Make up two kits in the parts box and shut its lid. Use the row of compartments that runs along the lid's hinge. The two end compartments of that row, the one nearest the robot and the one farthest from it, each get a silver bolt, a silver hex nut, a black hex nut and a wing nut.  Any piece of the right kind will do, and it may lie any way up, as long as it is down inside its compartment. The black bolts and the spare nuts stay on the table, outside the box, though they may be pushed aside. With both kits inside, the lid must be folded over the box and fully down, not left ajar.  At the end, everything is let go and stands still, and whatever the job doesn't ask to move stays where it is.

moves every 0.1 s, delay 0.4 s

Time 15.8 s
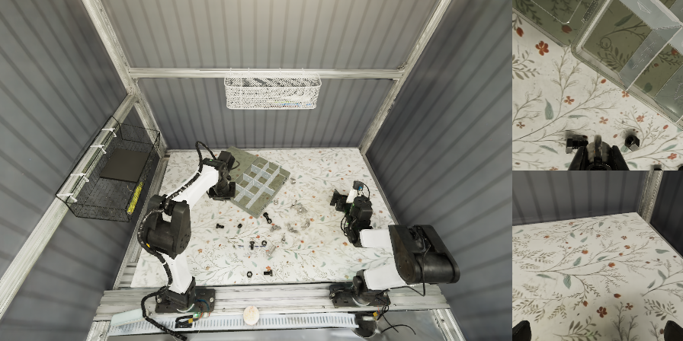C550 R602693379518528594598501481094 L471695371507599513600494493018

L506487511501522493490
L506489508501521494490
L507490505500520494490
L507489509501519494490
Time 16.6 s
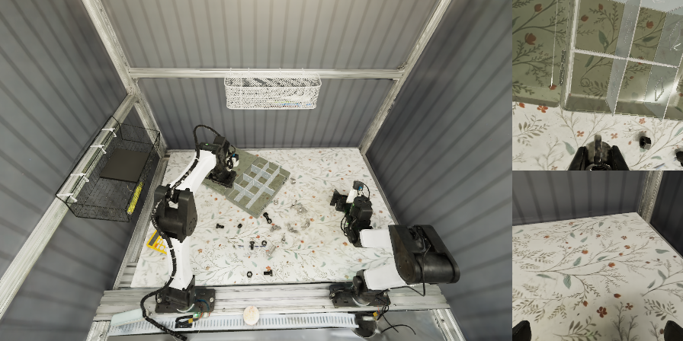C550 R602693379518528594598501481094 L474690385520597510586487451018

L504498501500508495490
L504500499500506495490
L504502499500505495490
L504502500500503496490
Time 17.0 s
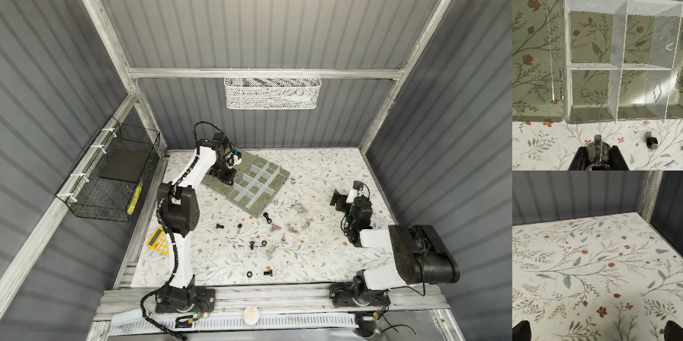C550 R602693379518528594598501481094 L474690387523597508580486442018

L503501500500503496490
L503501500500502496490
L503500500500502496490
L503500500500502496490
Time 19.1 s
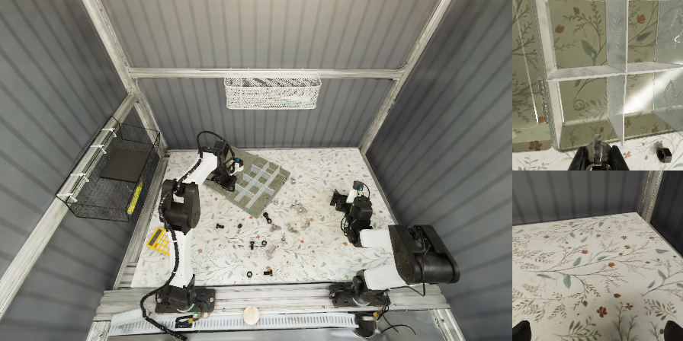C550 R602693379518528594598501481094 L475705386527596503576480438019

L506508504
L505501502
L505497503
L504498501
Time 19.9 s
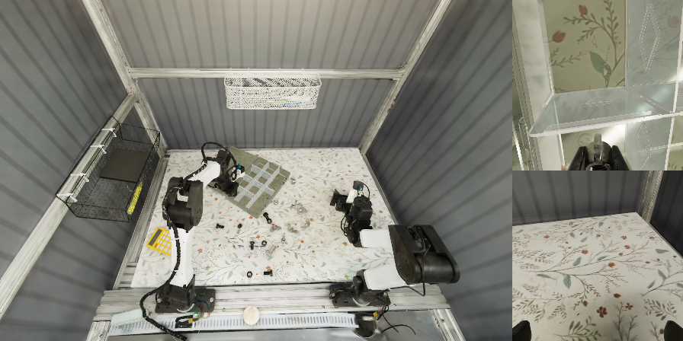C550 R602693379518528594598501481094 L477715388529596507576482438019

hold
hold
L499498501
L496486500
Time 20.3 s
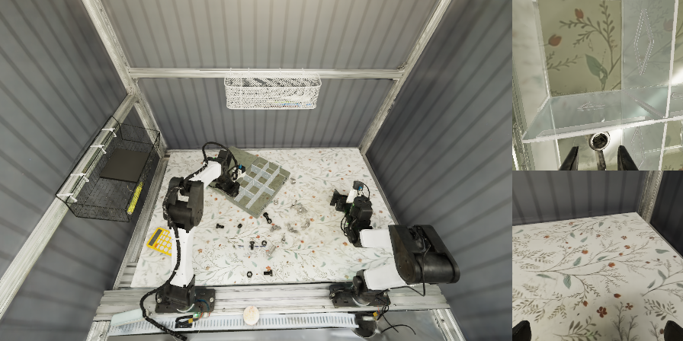C550 R602693379518528594598501481094 L478715388529596507576482438028

L494474500
L492456500
L490443499
L493439493502499500500
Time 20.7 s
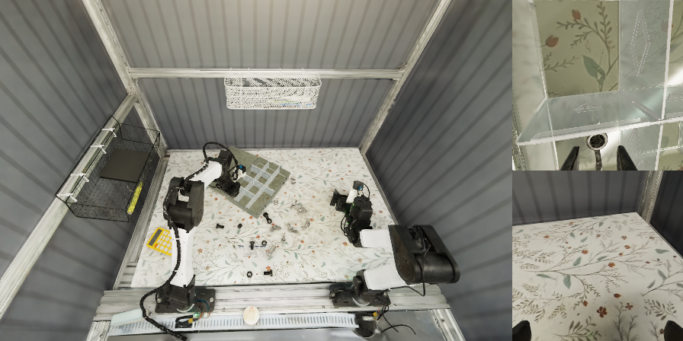C550 R602693379518528594598501481094 L478715388529596506576481438027

L495440486502498501500
L506456475502496502500
L516472469501493503500
L525485463501492503500
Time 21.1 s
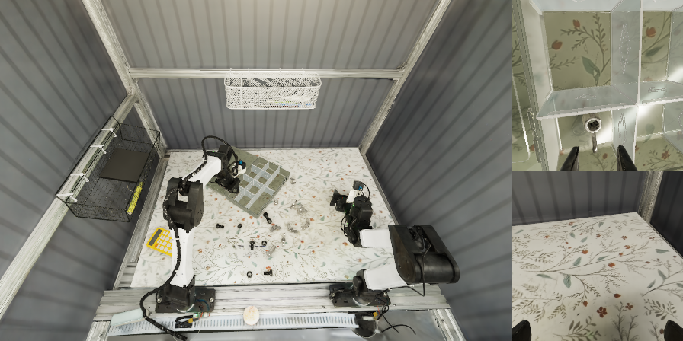C550 R602693379518528594598501481094 L478704389529596506576481438027

L528495464501491503504
L527498470503489503500
L525498475505487503500
L516495487506489502500
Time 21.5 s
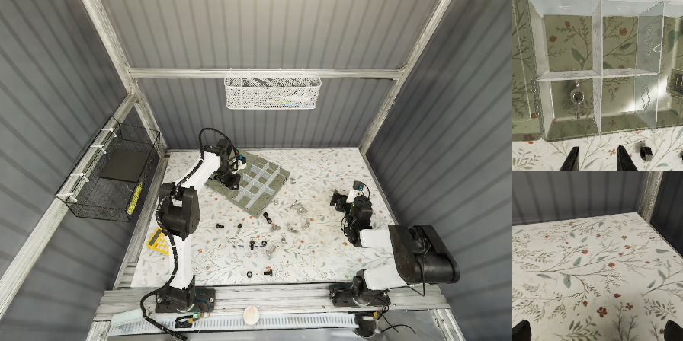C550 R602693379518528594598501481094 L483695380527596507579483441027

L516495488507489502500
L519495486507489502500
L522498478506488502500
L518495484505491501500
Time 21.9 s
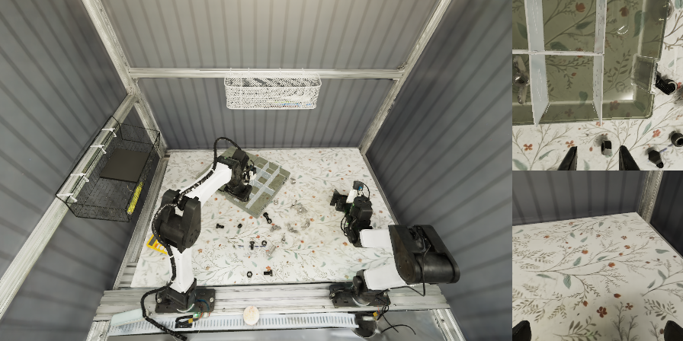C550 R602693379518528594598501481094 L493697368522597507583485446030

L518495486506490501506
L518496485506489501506
L522498478506488502500
L517497483505491501500
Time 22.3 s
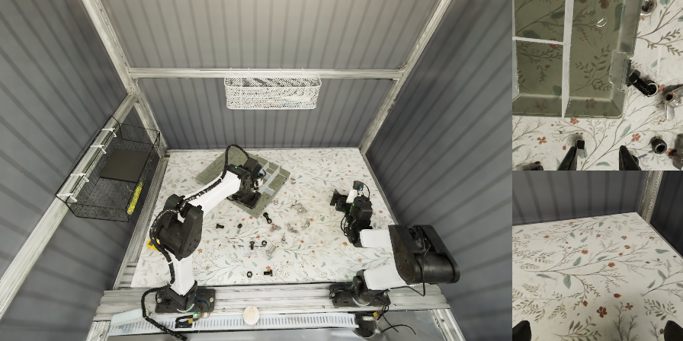C550 R602693379518528594598501481094 L501698360519598510586489450030

L517496485505490501500
L516497485506488501500
L521498479506487502500
L516498483505491501500
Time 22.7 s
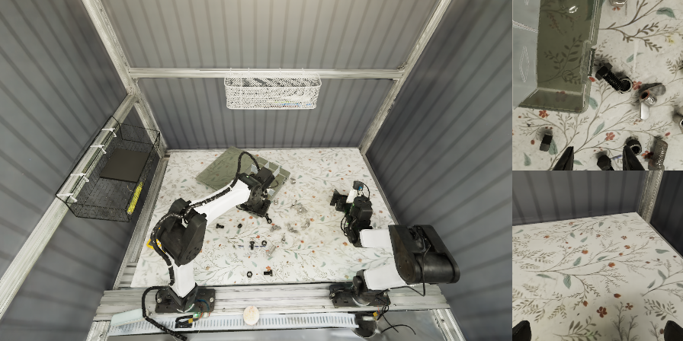C550 R602693379518528594598501481094 L509699352515598513589492455035

L516499484504490502505
L516501485504488503505
L522503479505487504500
L518503484504491503500
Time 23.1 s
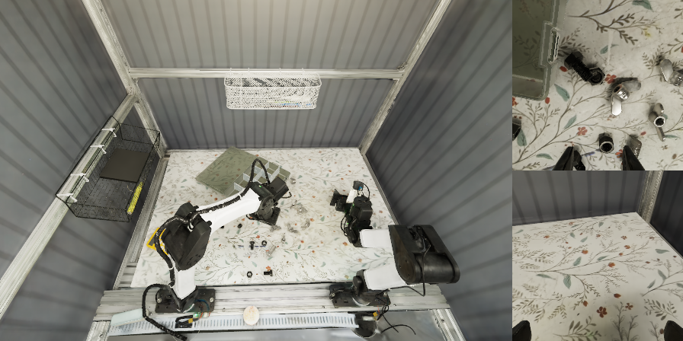C550 R602693379518528594598501481094 L517699345513598516592494461035

L516506486504490503500
L514508488504488504500
L518509487504488504500
L515508488503491504500
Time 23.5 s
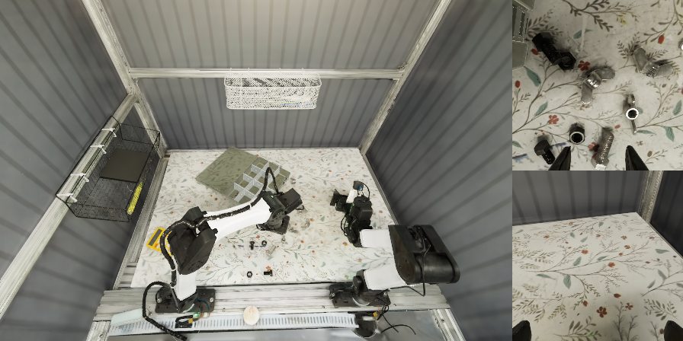C550 R602693379518528594598501481094 L524700336510598519594496467040

L506511496503493503500
L499513504503494503500
L497516509504495502500
L497518508503497502500
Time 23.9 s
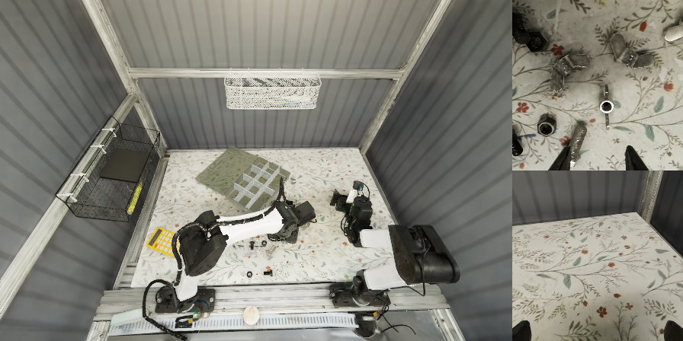C550 R602693379518528594598501481094 L531703330507598520597498474040

L496518507503498502500
L496516506503498503500
L496515507503498503500
L495515507503498503500
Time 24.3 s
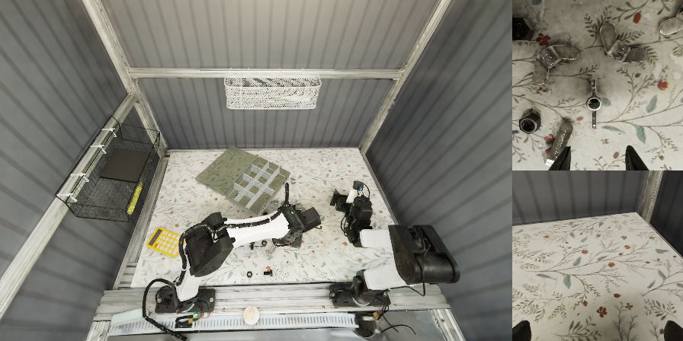C550 R602693379518528594598501481094 L532706330506598521597499477040

L494516507503499503500
L493515506502499503500
L493512506502499503500
L494510506502499503500
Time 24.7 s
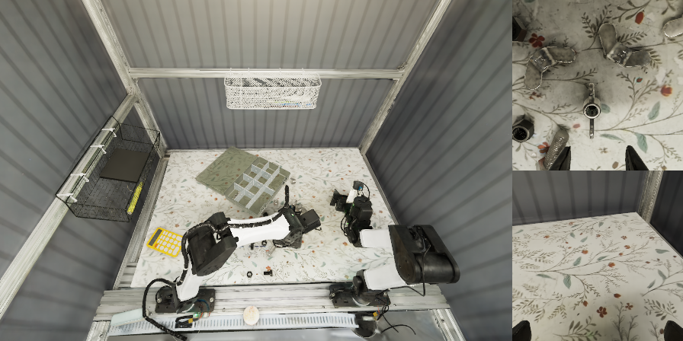C550 R602693379518528594598501481094 L533709330506597522598498478040

L493508506502499503500
L493508505502499503500
L492508505502499503500
L492508505502499504500
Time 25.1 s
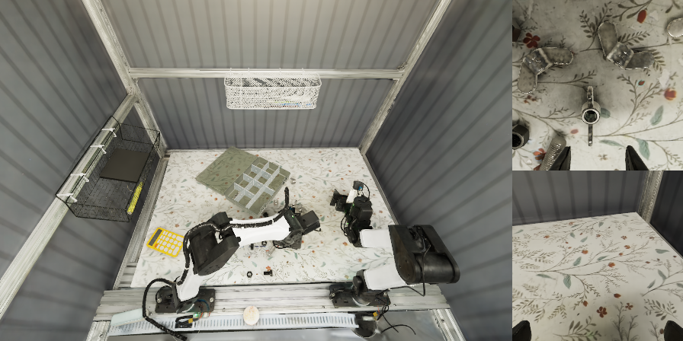C550 R602693379518528594598501481094 L533711331507597522598498478040

L493507505502499503500
L495504505502499502500
L497501503
L499499502
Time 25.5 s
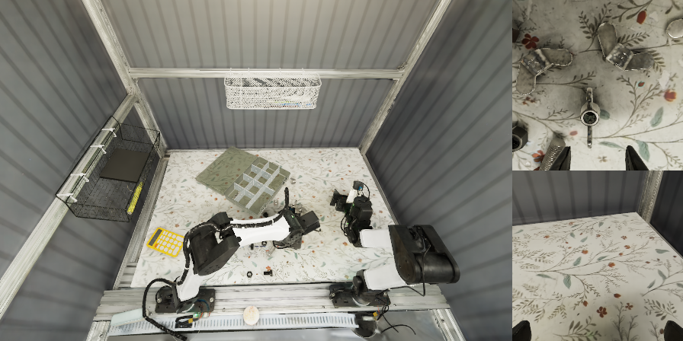C550 R602693379518528594598501481094 L532712331506597522598499478040

hold
hold
hold
L502509504
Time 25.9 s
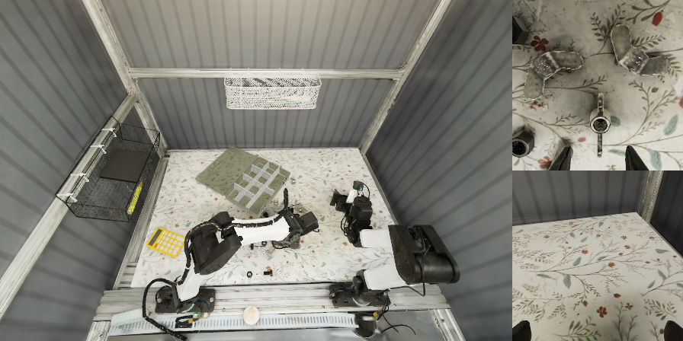C550 R602693379518528594598501481094 L531713332504597524598501479040

L504519508
L503526508
L502529506
L502519502
L504508501
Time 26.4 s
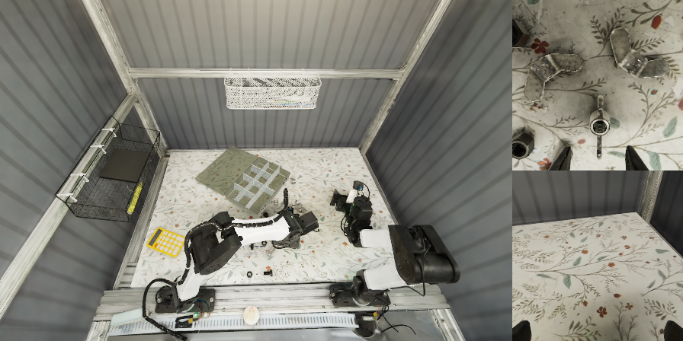C550 R602693379518528594598501481094 L531714333504597524598501480040

L505501501
L503500500
hold
hold
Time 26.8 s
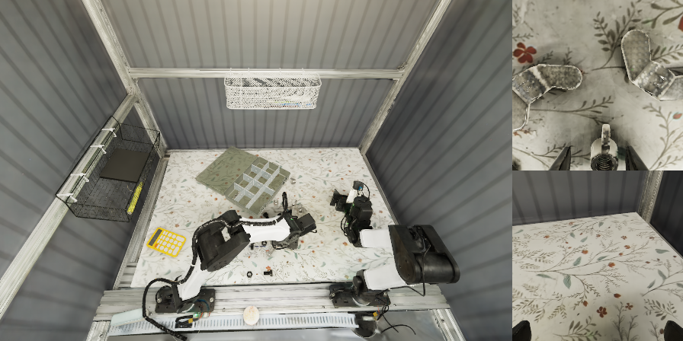C550 R602693379518528594598501481094 L531721334503597524598502480040

hold
hold
L501501499499500500461
L500501499499500500461
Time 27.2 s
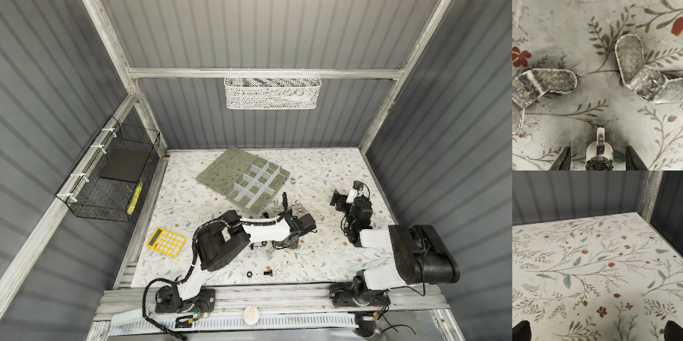C550 R602693379518528594598501481094 L532721335504597524598501480040

L500501499499500500481
L501500499499500500482
L501500499499500500482
L501500499499500500482
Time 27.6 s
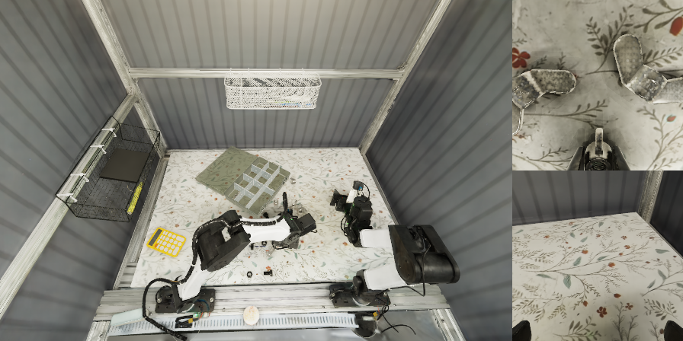C550 R602693379518528594598501481094 L532721335504597524598501479019

L500489498
L500478496
L498455494
L500433494
L496420509504502496490
L491417523506504494490
L484437534508506495490
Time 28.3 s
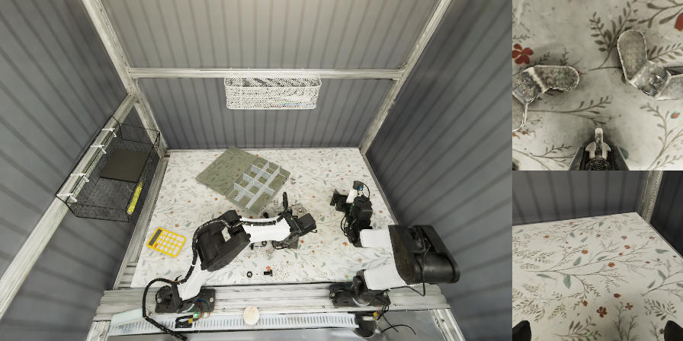C550 R602693379518528594598501481094 L530720334501597522598504479019

L480459542508506497490
L482475543508507498490
L491480530507507498490
L496478532509508495490
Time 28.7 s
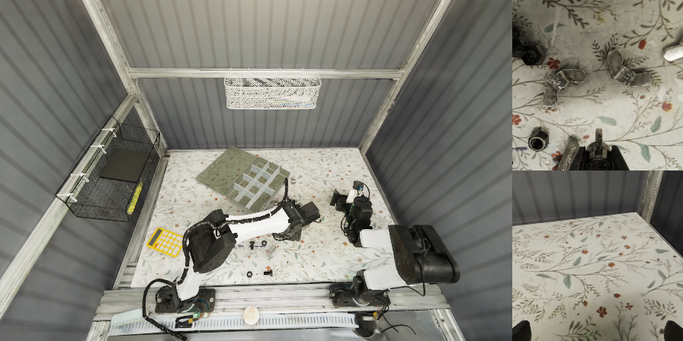C550 R602693379518528594598501481094 L530700340506596526597500477019

L498476537510509493490
L497475544511509492490
L497476538510507493490
L499475537510507492490
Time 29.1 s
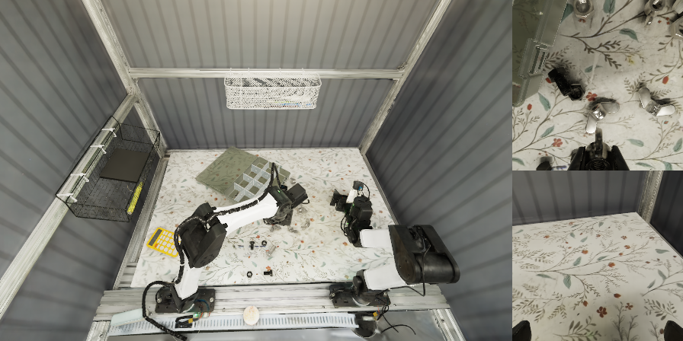C550 R602693379518528594598501481094 L523699350505596528596503473019

L502474539511508492490
L502473545512509491490
L503474539511507492490
L503475542512507492490
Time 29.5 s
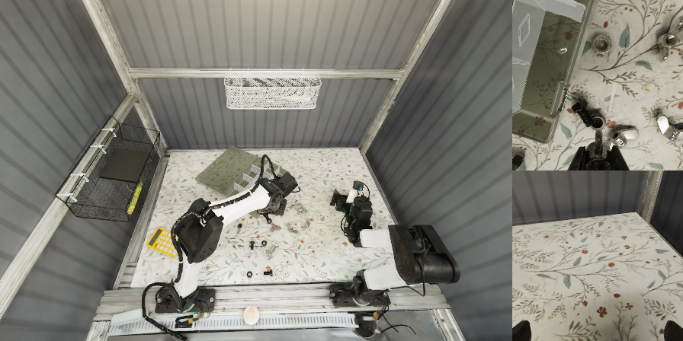C550 R602693379518528594598501481094 L519698362508594532595502469019

L505477543512509492490
L503478549512509492490
L504479542511507492490
L503478543511507492490
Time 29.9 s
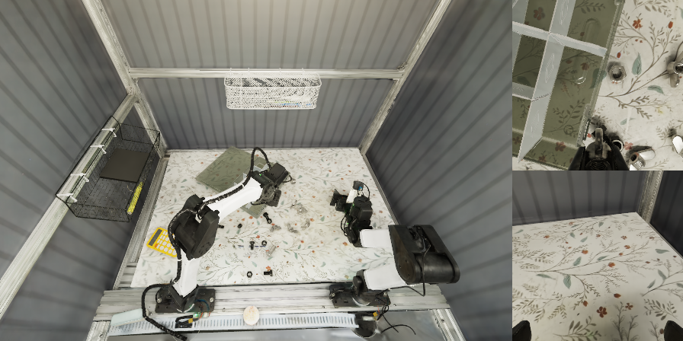C550 R602693379518528594598501481094 L515695372514592537593500464019

L505476544512509492490
L504475551513510492490
L504476543512507492490
L502476543512507493490
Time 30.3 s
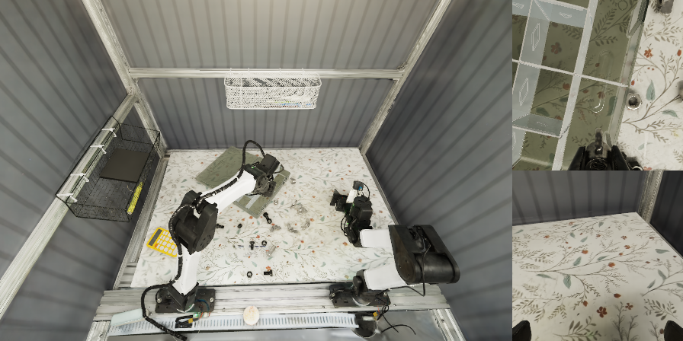C550 R602693379518528594598501481094 L512694383518590540592500460019

L504475544513508492490
L504473551514509492490
L503474543513508492490
L501473543513508493490
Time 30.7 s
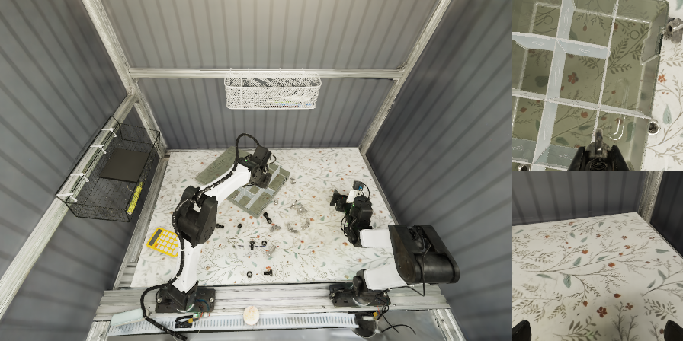C550 R602693379518528594598501481094 L509694394523588543589499455019

L502472543513509493490
L504471546514509492490
L502474539512507493490
L503478533511507494490
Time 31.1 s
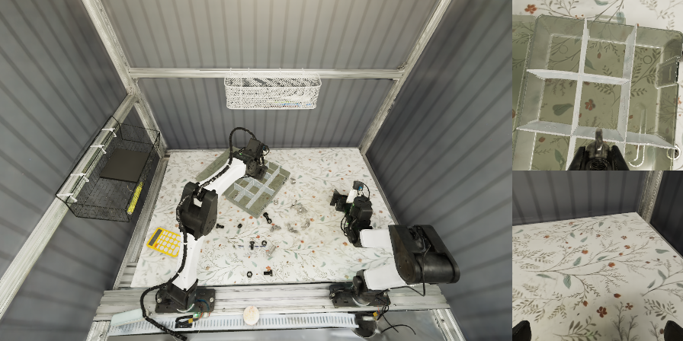C550 R602693379518528594598501481094 L506693406528585546587498450019

L506478529511507494490
L507479526510506494490
L507480523509505495490
L506479521509504495490
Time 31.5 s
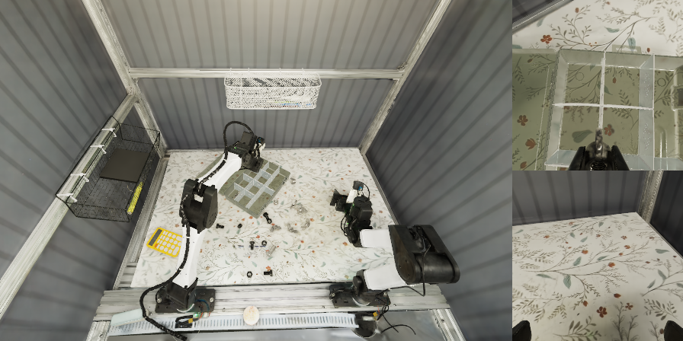C550 R602693379518528594598501481094 L504691417533581549584498446019

L506479518509504495490
L506481514508504496490
L507483514507503496490
L509484515508503496490
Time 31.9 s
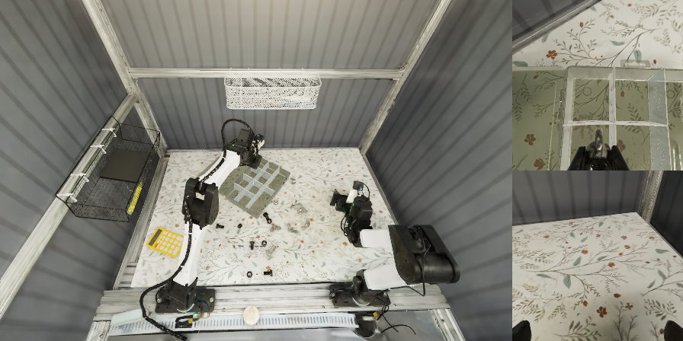C550 R602693379518528594598501481094 L504692423536578551582499443019

L509485513507502496490
L507483511507502496490
L507480511507502495490
L507476510508502495490
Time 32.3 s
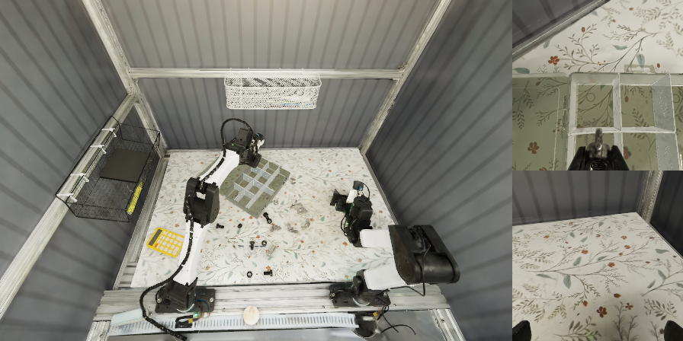C550 R602693379518528594598501481094 L504693425537578551581499442019

L507476511508502495490
L507476511508501495490
L507476510508501495490
L506478510508501496490
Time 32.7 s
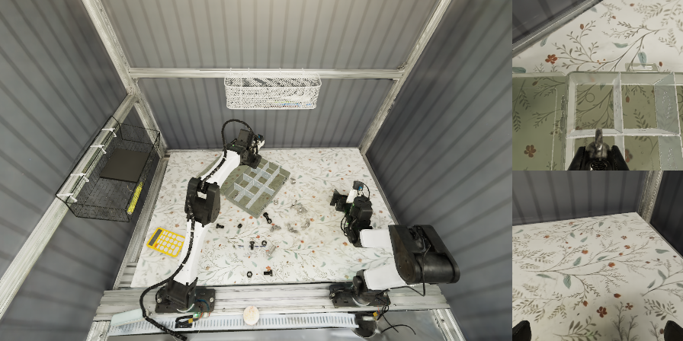C550 R602693379518528594598501481094 L504695425537579550581498441019

L504481508506501497490
L503484505505501498490
L501489503503500499490
L500495500
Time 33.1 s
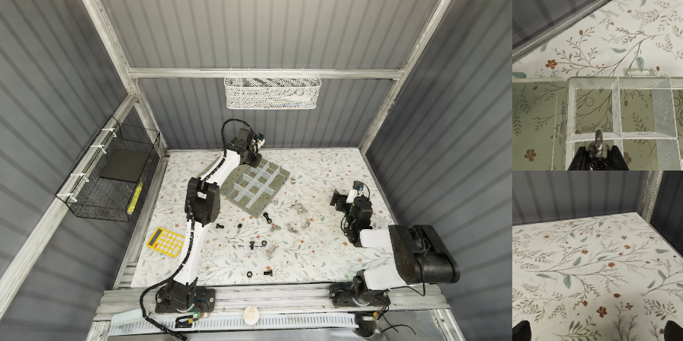C550 R602693379518528594598501481094 L505693426539576551581498441019

L499498499
L499498499
L499498499
L499498499
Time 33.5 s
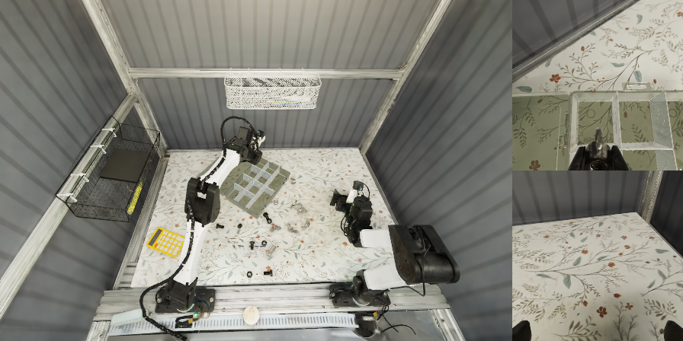C550 R602693379518528594598501481094 L506690428541573554580499440019

L499498499
L499498499
L499498499
L499498499
L500498499
L499499499
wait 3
L501513505
L503526512
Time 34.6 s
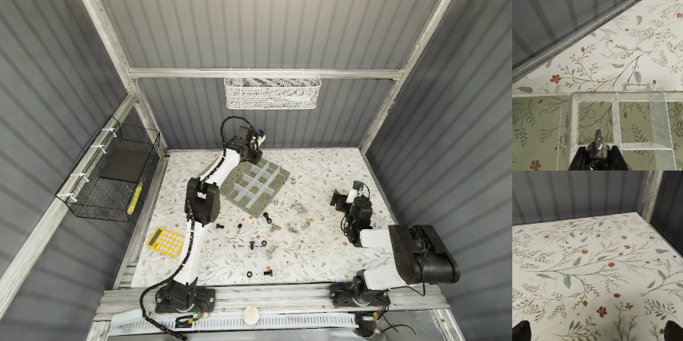C550 R602693379518528594598501481094 L506689428541573554580499440019

L507539516
L510553520
L509555516
L509557515
L511550515
L511535514
